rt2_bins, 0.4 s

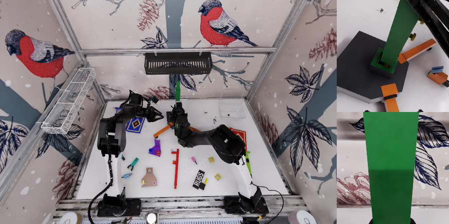R 502 4 189, 100 1 6, 1 -100 1, 24. L 479 108 132, 18 -87 -47, -91 -33 26, 36. Camera -126 65 876, 65 -1 -76, -2 -100 -1

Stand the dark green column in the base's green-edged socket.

0 130 127 126 129 128 128 255 128 128 128 128 128 128 153
